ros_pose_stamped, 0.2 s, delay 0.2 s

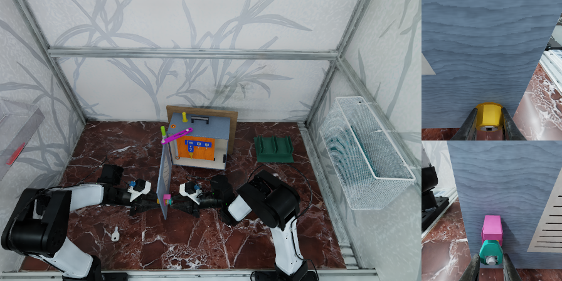R 242 68 108, 0 99 -12, 100 0 3, 23. L 242 122 112, 1 -96 -29, -100 0 -1, 27. Camera -151 -43 902, 65 -2 -76, -1 -100 2
right_pose: {position: {x: 0.2420, y: 0.0677, z: 0.1078}, orientation: {x: -0.521, y: -0.539, z: -0.476, w: 0.460}}
right_gripper: {position: 0.0228}
left_pose: {position: {x: 0.2424, y: 0.1221, z: 0.1117}, orientation: {x: 0.565, y: -0.569, z: 0.427, w: 0.418}}
left_gripper: {position: 0.0267}

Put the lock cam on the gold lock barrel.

right_pose: {position: {x: 0.2429, y: 0.0793, z: 0.1059}, orientation: {x: -0.522, y: -0.539, z: -0.476, w: 0.460}}
right_gripper: {position: 0.0000}
left_pose: {position: {x: 0.2423, y: 0.1220, z: 0.1119}, orientation: {x: 0.565, y: -0.569, z: 0.427, w: 0.418}}
left_gripper: {position: 0.0000}
